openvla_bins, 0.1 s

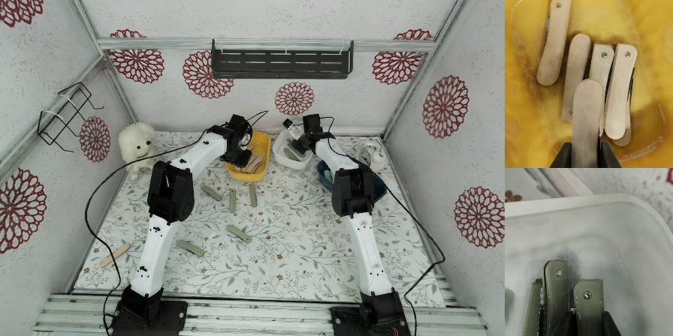R 206 -122 1069, -12 -12 99, 68 -73 -1, 24. L -44 -23 957, 19 30 94, 89 35 -29, 22. Camera 792, -1 -63 -77

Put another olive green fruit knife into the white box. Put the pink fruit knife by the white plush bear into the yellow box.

128 130 131 128 128 127 0 128 130 130 128 128 129 0
